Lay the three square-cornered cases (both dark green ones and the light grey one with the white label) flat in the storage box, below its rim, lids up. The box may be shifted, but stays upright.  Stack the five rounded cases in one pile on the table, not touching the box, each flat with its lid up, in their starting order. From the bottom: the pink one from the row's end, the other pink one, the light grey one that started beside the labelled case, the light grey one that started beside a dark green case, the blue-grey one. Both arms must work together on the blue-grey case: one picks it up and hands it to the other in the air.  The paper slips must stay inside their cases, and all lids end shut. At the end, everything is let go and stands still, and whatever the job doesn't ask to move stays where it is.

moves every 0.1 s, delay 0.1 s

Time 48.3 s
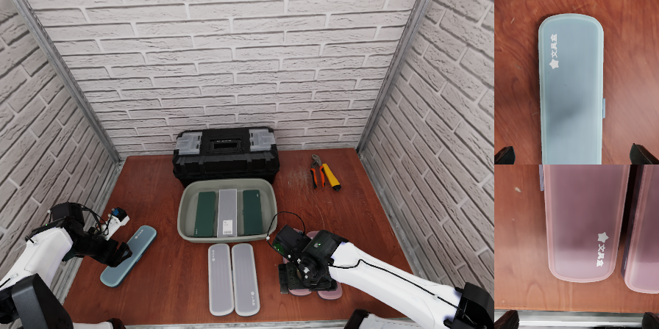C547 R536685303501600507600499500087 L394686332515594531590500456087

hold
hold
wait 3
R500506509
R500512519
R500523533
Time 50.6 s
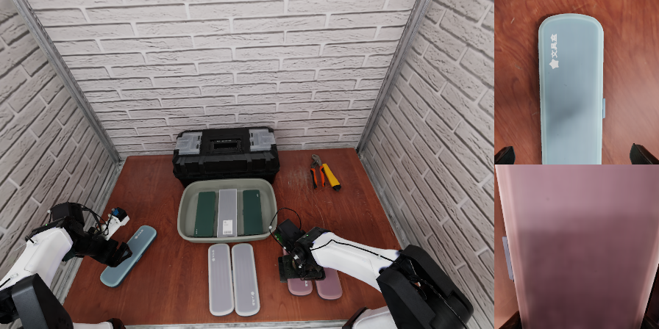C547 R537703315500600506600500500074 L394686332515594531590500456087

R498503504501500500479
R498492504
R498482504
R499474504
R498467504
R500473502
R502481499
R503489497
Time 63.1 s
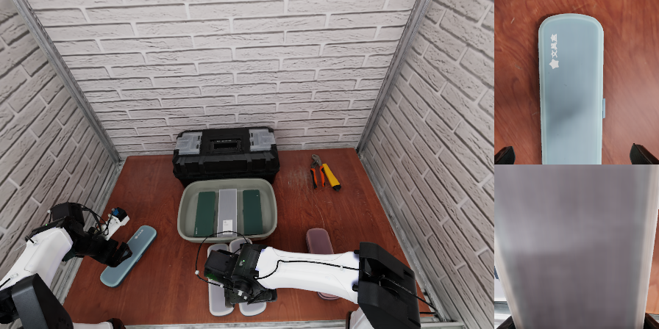C547 R499687298498600508600501507077 L394686332515594531590500456087

R561493511499505498490
R582503513498506496490
R593508513497505495490
R592507512497503496490
R588507511497501497490
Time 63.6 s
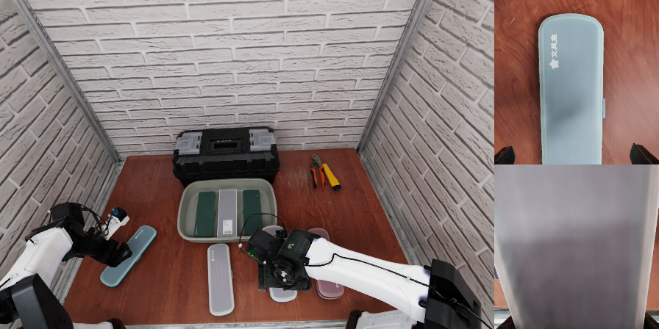C547 R524682305498599510600503494077 L394686332515594531590500456087

R585508509496499497490
R570510505496496497490
R555512502495493498490
R531524498495490500490
R515535497496490501490
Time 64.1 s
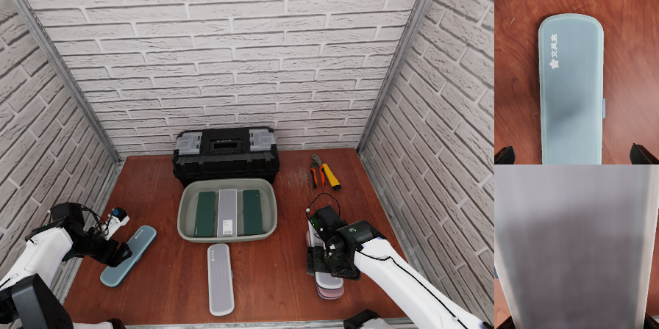C547 R556682311503599510598499482077 L394686332515594531590500456087

R503538497497491502490
R498533502499493503490
R496521506501496503490
R496514506501498503490
R496509504501499503490
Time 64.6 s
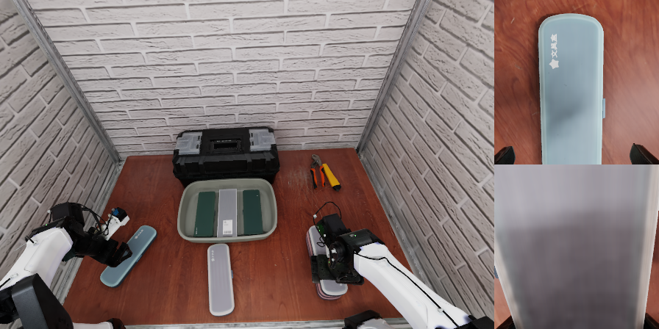C547 R559692310503600507599498489077 L394686332515594531590500456087

R497509501499499503490
R498509499498499502490
R498509498498499502490
R498507498
R499504499
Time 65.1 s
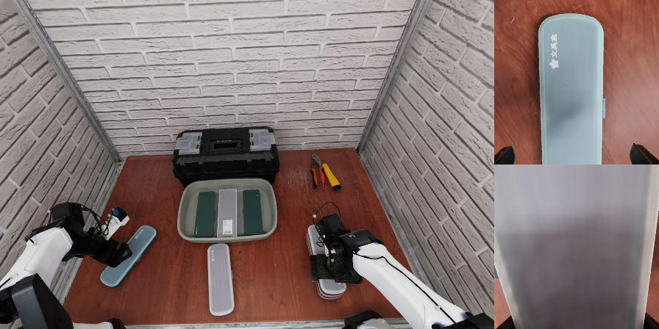C547 R559693311502600507599498490077 L394686332515594531590500456087

R499502501
hold
hold
hold
hold
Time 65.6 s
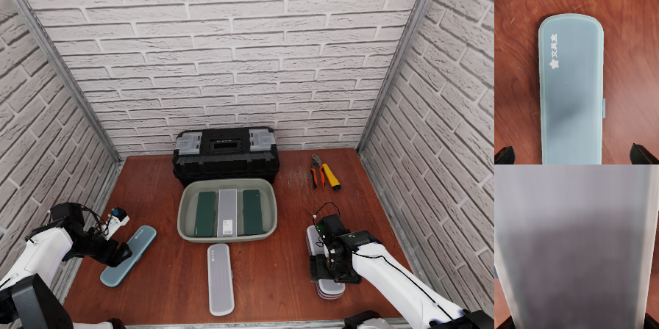C547 R558694311501600507600500490077 L394686332515594531590500456087

R501500499500500500514
R501500499500500500512
R500500499500500500510
hold
hold
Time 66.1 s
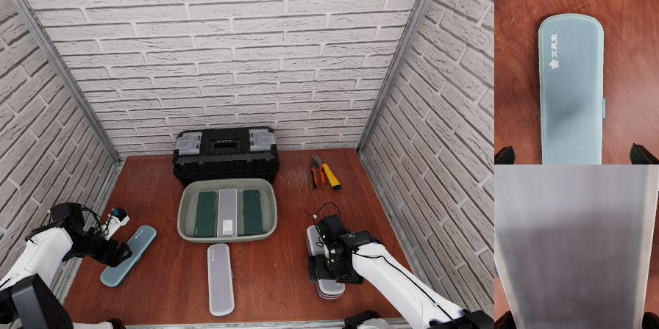C547 R558694311501600507600500490087 L394685332515594531590500456087

hold
R500490499
R500481500
R498466501
R495453502
R482460499500499500500
R470473494498498500500
R449487489495497499500
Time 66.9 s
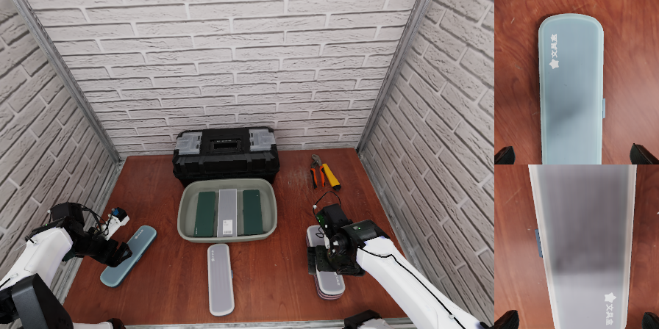C547 R554682313499599511600502493087 L394685332515594531590500456087

R435492492495499499500
R423493496497501499500
R420492500500503500500
R417492503501504500500
R415492504502504501500
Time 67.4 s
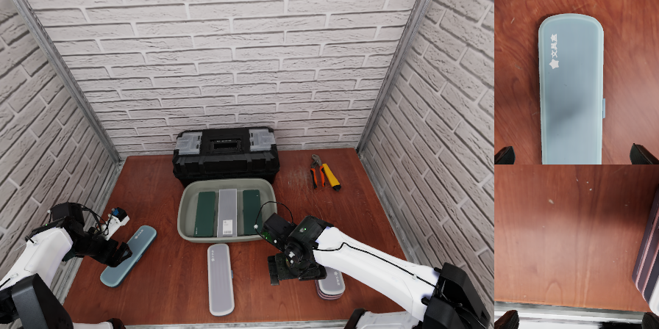C547 R526681307501600503600499507087 L394686332515594531590500456087

R414493504502503501500
R415494503502502501500
R420495502501501500500
R427496499500500499500
R444504497
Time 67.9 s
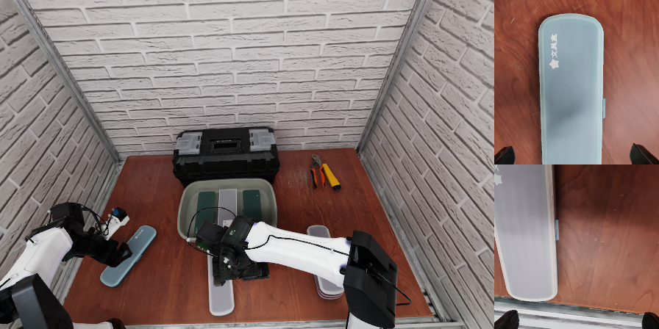C547 R489679308497600504599503511087 L394686332515594531590500456087

R458511496499500497500
R480518496499501496500
R492521497499501496500
R498515498
R498510498
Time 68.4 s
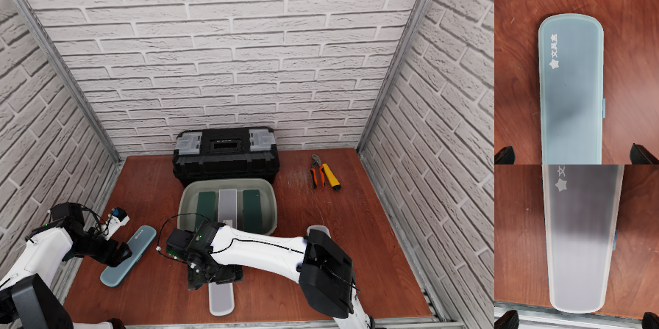C547 R476683307498600503599502512087 L394686332515594531590500456087

R499509498
R499508498
R500508498
R500508497
R500507498
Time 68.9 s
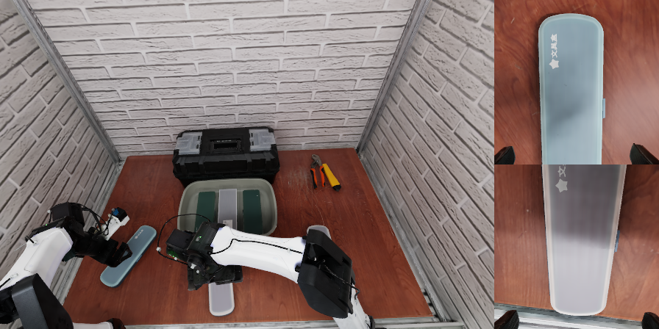C547 R475684307498600503599501511087 L394685332515594531590500456087

R500504498
hold
hold
hold
hold
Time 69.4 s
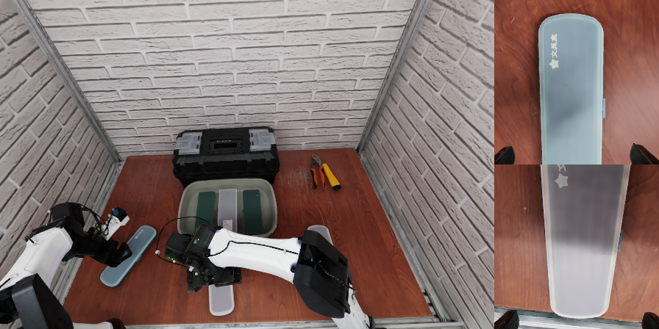C547 R475685307499600503599500511087 L394685332515594531590500456087

R501506502
R501512503
R501526504
R500536506
R499534507
R497526508
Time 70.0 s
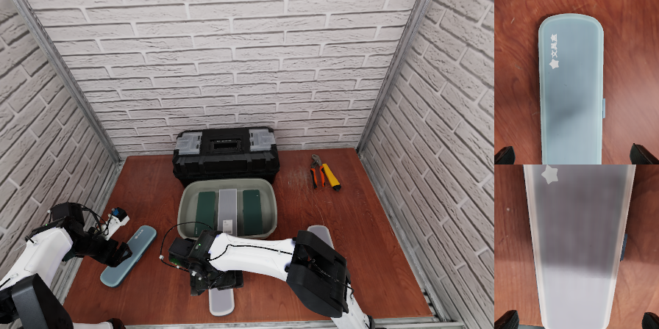C547 R476694306501600502599498511087 L394685332515594531590500456087

R494511507502499503500
R494503507502499503500
R497501506
R500500505
R501506505
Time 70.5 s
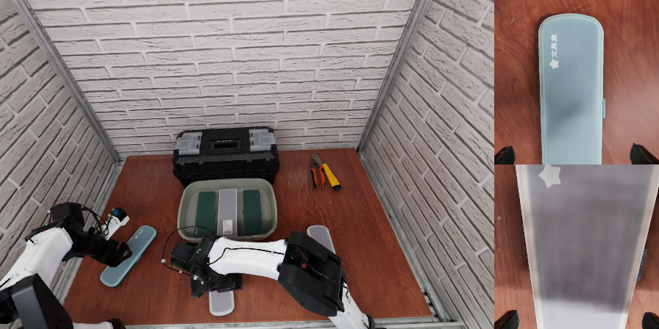C547 R475698307500600503599500511087 L394685332515594531590500456087

R501512504
R501517503
R501519503
R500513504501500500466
R499506504501500501466
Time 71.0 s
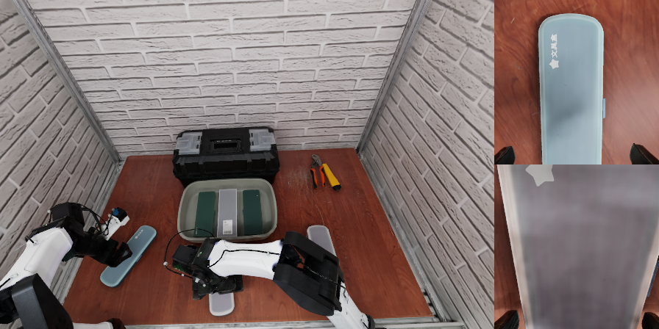C547 R475703306500600503599499511080 L394685332515594531590500456087

R499502504501500501480
R501502504501500500479
R501502504501500500479
R501497496
R502493488
R503483481
R504473477
R502455480
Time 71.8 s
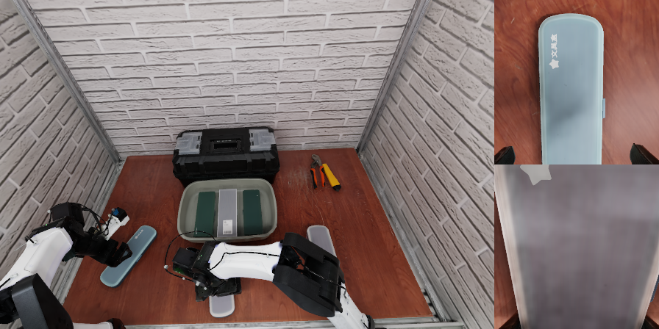C547 R476703304501600504599499512074 L394685332515594531590500456087

R502438489
R501436497500502503490
R500442499501501503490
R505461498
R507475497
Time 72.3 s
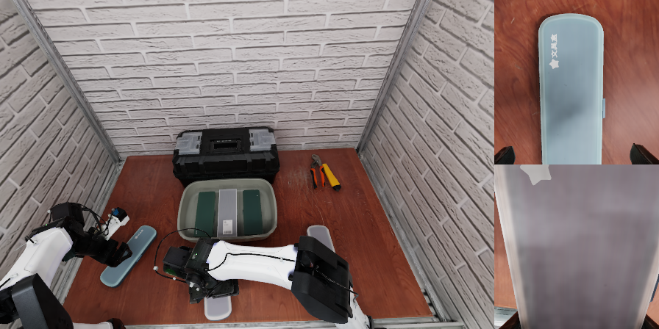C547 R475689301499600504599500512074 L394685332515594531590500456087

R506481497
R503481498
R501481499
R499482500501501503490
R498486500501501503490
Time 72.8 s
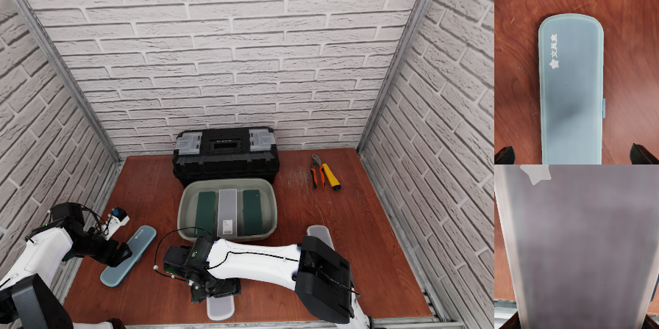C547 R477686301502600503599498512074 L394685332515594531590500456087

R498492500
hold
R500503499
R499503499
R499503499
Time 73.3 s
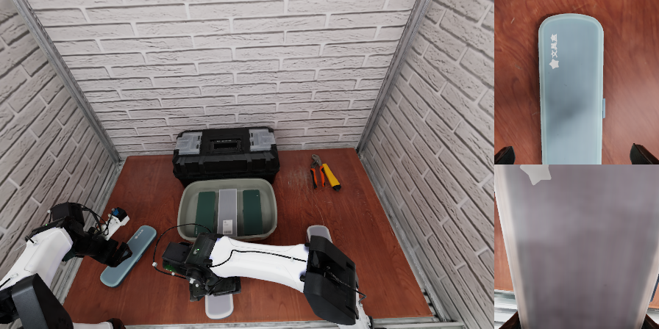C547 R476683301500600504599500511074 L394685332515594531590500456087

R499503500
R499502500
R499503500
R499502500
R499502500
R499502500
R499502500
R499502500
R499502500
R500502500
R499502501
R500502500
R500502500
R500502500
R511502502
R521502503
R548501507499502500490
R569494512500503501490
R583486518501504504490
R584485519502503505490
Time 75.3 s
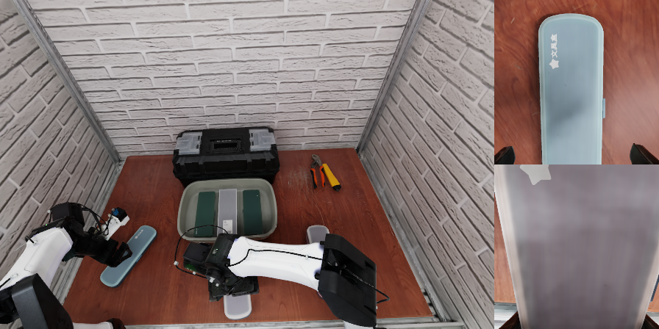C547 R492686302504600503600496508074 L394685332515594531590500456087

R585491516501501504490
R586496514501499503490
R587498513500498502490
R587498512500497502490
R582498509499496502490
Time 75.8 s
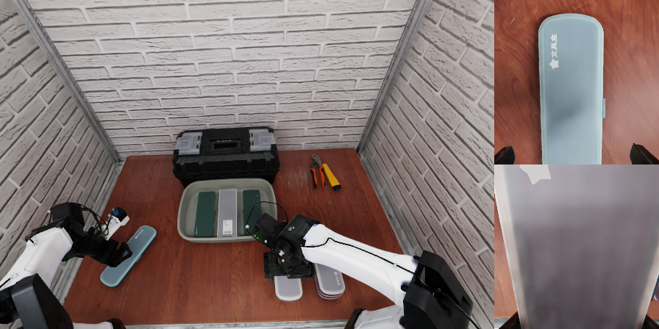C547 R529683312501600505600499498074 L394685332515594531590500456087

R578499504498494501490
R560505499497492501490
R544511496497490501490
R522517493498489502490
R509519494499491503490
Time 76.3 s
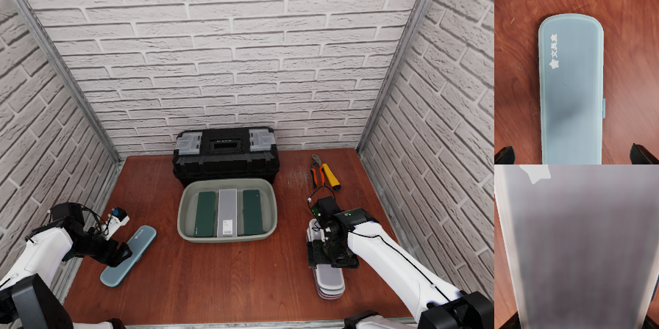C547 R557685316503600503600497494074 L394685332515594531590500456087

R500513498501493503490
R498506501502496504490
R497502501502498504490
R497502499501499503490
R497502497500500503490
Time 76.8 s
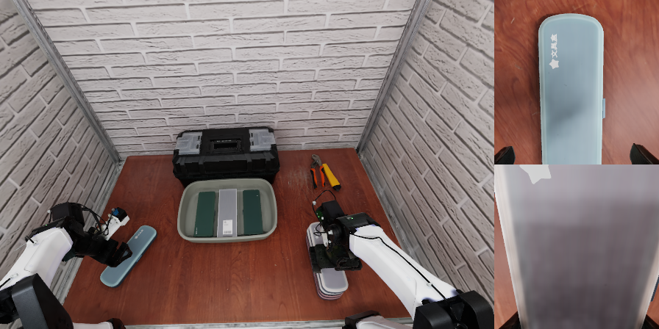C547 R559688316503600503600497501074 L394685332515594531590500456087

R498502496500500503490
R498502496
R499500498
hold
hold
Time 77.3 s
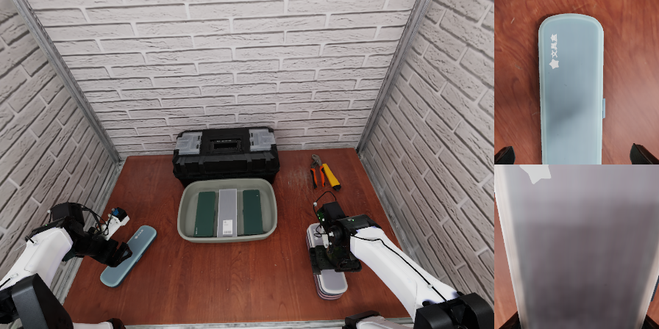C547 R558689315501600503600499501074 L394685332515594531590500456087

hold
hold
hold
hold
R500500499500500500515 L496506494
R500500499500500500515 L493513488
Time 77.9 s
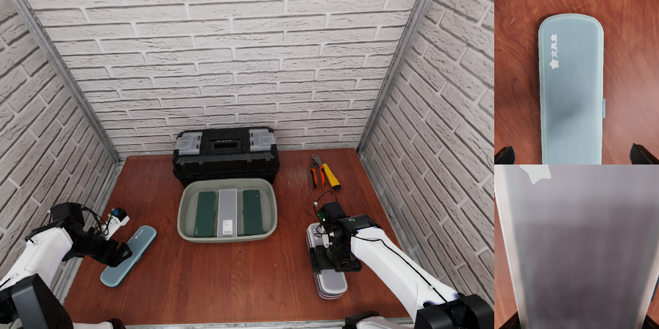C547 R558689315500600503600500501075 L394686332515594531590500456087

R500492500500500500513 L488525478
R500484499 L485533473
R500467501 L489531481
R500452504 L493525493503503500500
R500452513499500500500 L497513504504504500500
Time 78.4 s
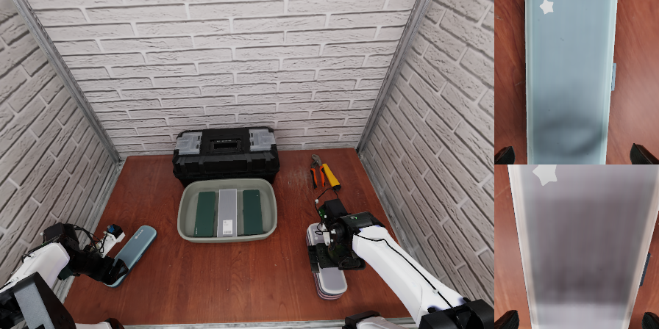C547 R558683316500600504600500501087 L390696322515595528591498459087

R501460519495500500500 L498507505504503500500
R501477518492499499500 L500504503502502499500
R500489515492499499500 L501504501
R500496505494499499500 L502509500
R500497501496499500500 L502515500
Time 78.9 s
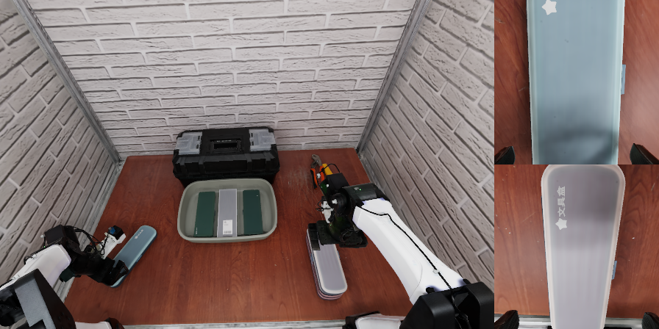C547 R558671325500600503600500500087 L389698324514594530590501457087

R500498500 L502519499
L502519499
R499498501 L500513501501500499465
R499498502 L500507502502500500465
R499499502 L500503502502500500479
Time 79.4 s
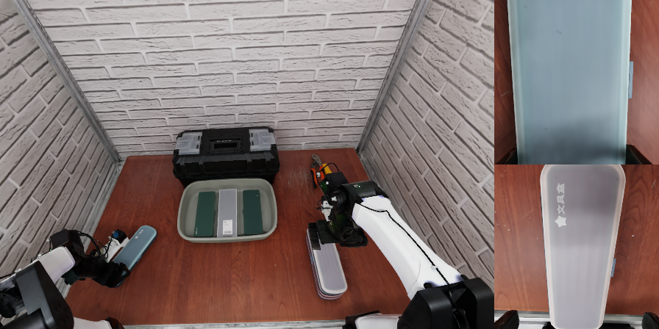C547 R558670324500600501600500501087 L390703323515594529590499457074

L500503502502500500479
L500503501501500500479
L500492501
L500482501
L500459501
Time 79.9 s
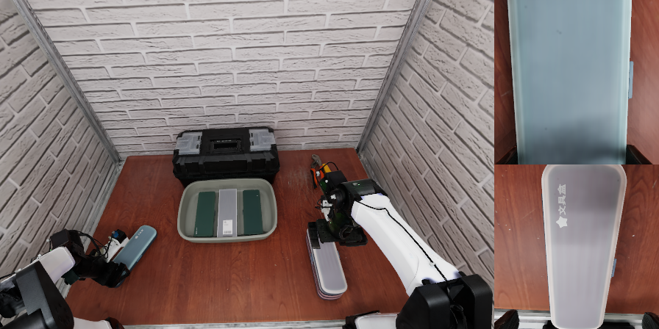C547 R558670325500600500600500501087 L390703323515594529590499457074

L498438503
L499440503
L503454497
L508480490496500495490
L508493489495500495490
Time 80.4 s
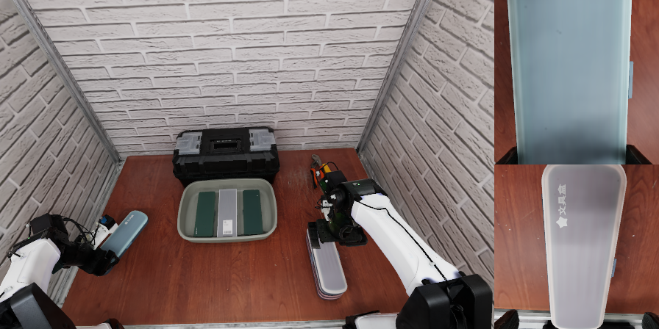C547 R558670325500600500600500501087 L388684326512594533590504457074

L505496494498500497490
L502495498
L501494501
L500494501
L500494502
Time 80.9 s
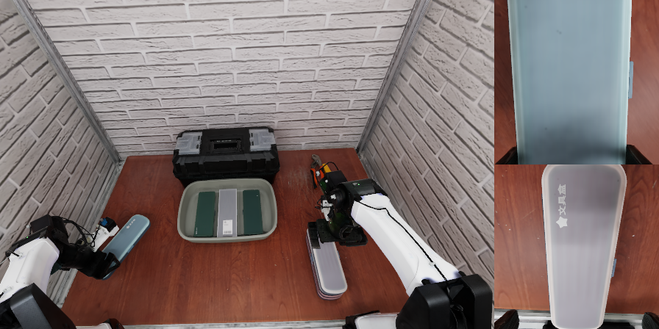C547 R558670325500600500600500501087 L390684323515594529590499457074

L500495502
L500496502
L500498501
hold
hold
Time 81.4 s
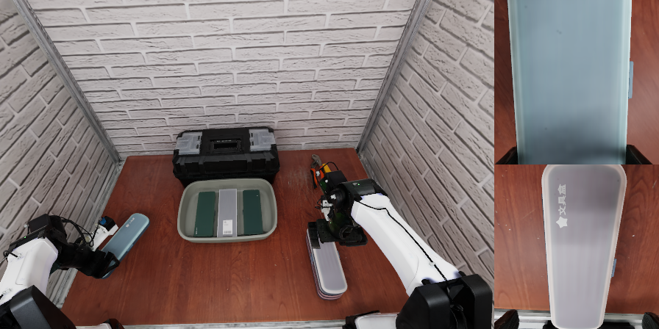C547 R558670325500600500600500501087 L390683323515594530590499457074

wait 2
R493499501499503500500 L510500498
R486498502498506500500 L520500496500501500490
R466496504496513500500 L547500489499503500490
R450495505494519500500 L571504481497504499490
R438494505492526501500 L585507475496503498490
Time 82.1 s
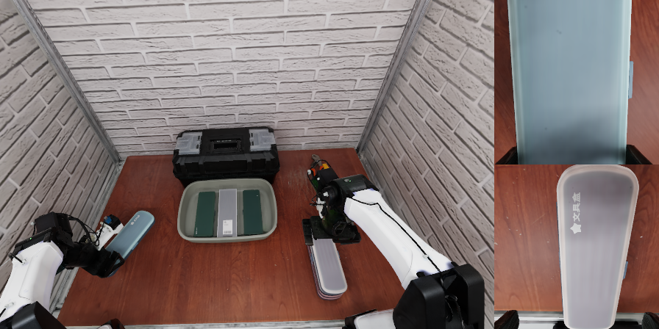C547 R551669327500600499600500497087 L398680323516593533588502452074

R435493505491532502500 L585508472495499499490
R434493503490535502500 L581509473494495500490
R434493502489536502500 L578510475493492501490
R438494500489535502500 L574510479494489502490
R441494499489534502500 L573509485497487503490
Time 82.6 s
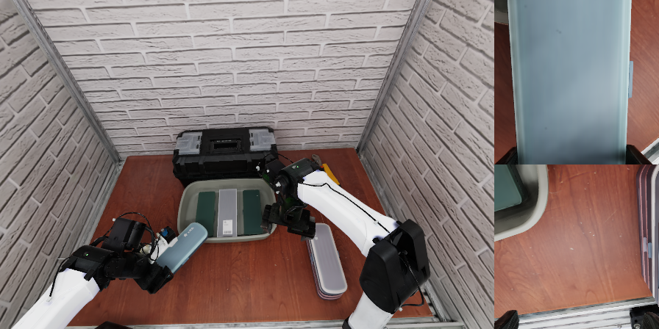C547 R523666332494599492595503468087 L439680312525593526576498435074

R452501496490529501500 L575504492501486503490
R461507494491525501500 L581498498505486501490
R477516491492518499500 L580495502508487499490
R486520493495512499500 L577494502509489498490
R493516496498507499500 L557496505508490498490
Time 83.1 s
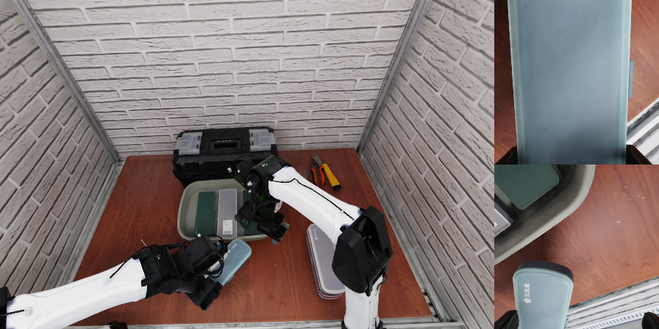C547 R506668332488598485582501442087 L472682302521596518575496434074

R497513496498504499500 L540498506507491498490
R498508496 L518500509507492499490
R499507496 L508500509507494500490
R500507495 L504501509506496501490
R501507495 L503501508506497501490
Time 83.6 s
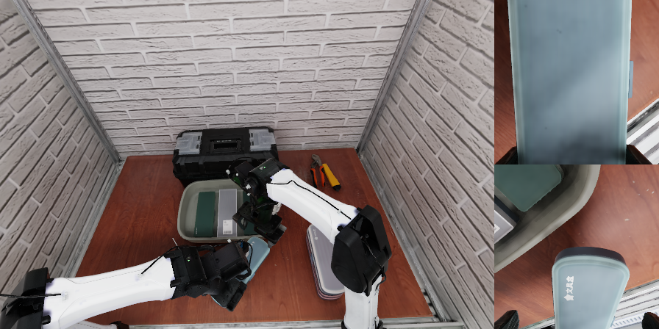C547 R504670332487598485579502439087 L484681302522595521578496438074

R501505495 L503501508506497501490
R500503497 L502502508506497501490
R500501498 L502502507505498501490
L502501506504498501490
L501500503
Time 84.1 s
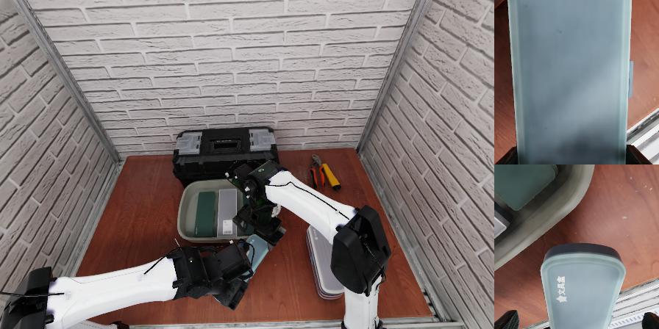C547 R504671330488598484579500438087 L485681304520595524579498439074

hold
hold
hold
hold
hold
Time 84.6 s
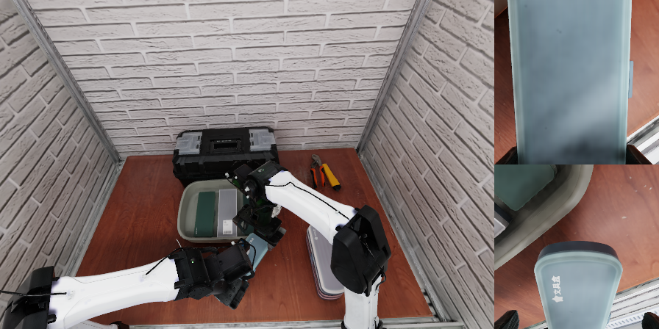C547 R504671330488598484579500438087 L485681304520594527580500440074

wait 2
R499508499
R497515498
R495522497
R493524499501499501500
R493522501
R493519503503500502500
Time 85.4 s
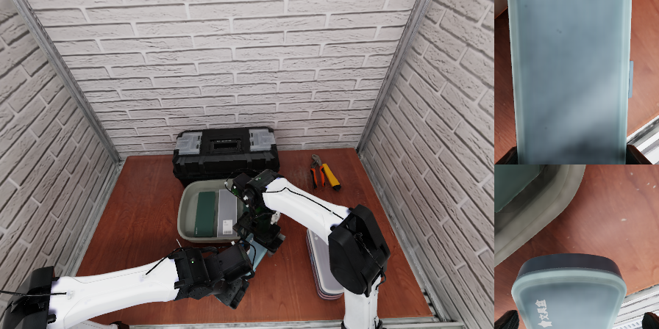C547 R504678328490598482579497439087 L485682304519595526580500440074

R495513503
R495507504
R496501505
R497500504
R499500503501500500466
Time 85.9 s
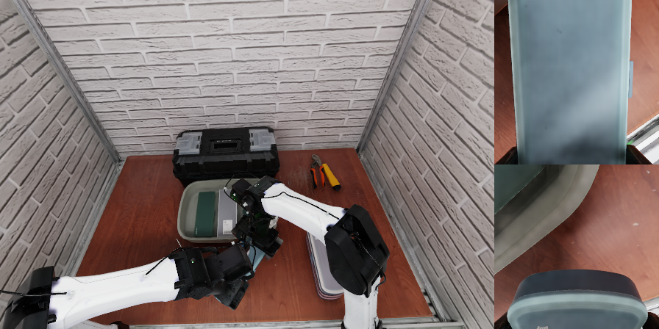C547 R503682328488598483579499439087 L485682304519595526580500440074

R499500502501500500466
R500500502500500500479
R500500502500500500479
R500500502500500500479
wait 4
L499500501500500500514
L499500501500500500514
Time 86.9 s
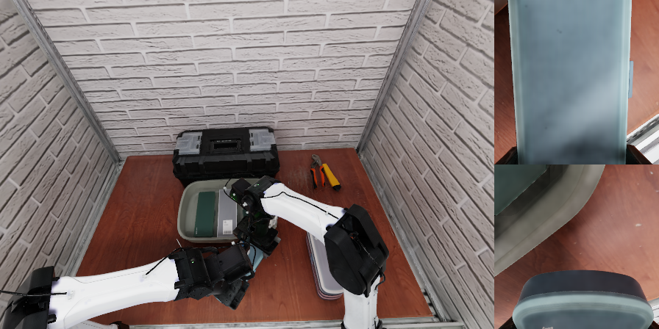C547 R502682328488598483580499440074 L485682304520595526580500440075

L499500501500501500512
R500497501
R499496501
R499496500
R499496500 L497491497
